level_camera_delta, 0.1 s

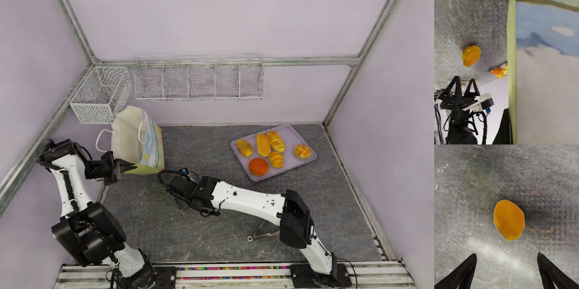R -95 764 362, -20 89 41, 89 -1 46, 79. L -301 627 420, 65 60 47, -25 -42 87, 2. Camera 881, 0 77 64, 100 0 0

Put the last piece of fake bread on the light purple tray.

R500503501500498500503 L500500500500500500498
